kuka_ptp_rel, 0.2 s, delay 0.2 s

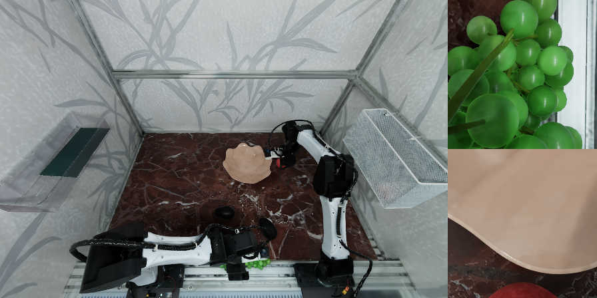R joints 5 138 121 -72 -6 -82, 475 -246 45, 2 10 -99, 100 -5 2, 52. L joints -77 87 42 -20 6 10, 51 -15 34, -1 -42 -91, -100 -1 2, 91. Camera -50 60 798, 64 0 -77, 0 -100 0

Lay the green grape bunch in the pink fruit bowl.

R: PTP_REL {A1 0.02, A2 0.00, A3 0.01, A4 0.05, A5 0.00, A6 -0.03}
R: GRIP(38.0)
L: PTP_REL {A1 -0.04, A2 0.04, A3 0.20, A4 -0.34, A5 -0.06, A6 -0.09}
L: GRIP(49.4)
